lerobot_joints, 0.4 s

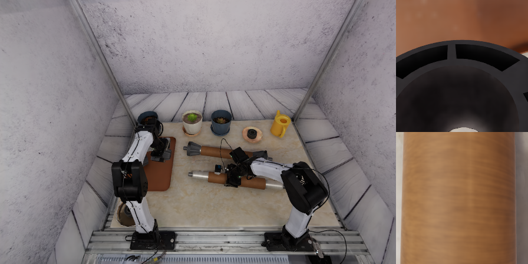R joints 31 104 59 -27 -21 -47, 290 -57 29, 7 46 -88, 99 -15 0, 60. L joints 0 109 94 -67 11 -77, 396 277 130, 16 -18 -97, 96 -21 19, 81. Camera -123 50 924, 65 5 -76, 1 -100 -5
{"right_j1.pos": 31.3, "right_j2.pos": 104.0, "right_j3.pos": 58.8, "right_j4.pos": -26.5, "right_j5.pos": -21.1, "right_j6.pos": -46.9, "right_grip.pos": 69, "left_j1.pos": -0.3, "left_j2.pos": 108.9, "left_j3.pos": 93.8, "left_j4.pos": -66.5, "left_j5.pos": 11.0, "left_j6.pos": -77.1, "left_grip.pos": 93}

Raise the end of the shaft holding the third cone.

{"right_j1.pos": 32.8, "right_j2.pos": 103.7, "right_j3.pos": 61.5, "right_j4.pos": -25.0, "right_j5.pos": -24.7, "right_j6.pos": -44.6, "right_grip.pos": 22, "left_j1.pos": -4.0, "left_j2.pos": 108.1, "left_j3.pos": 88.8, "left_j4.pos": -72.4, "left_j5.pos": 13.9, "left_j6.pos": -82.8, "left_grip.pos": 72}
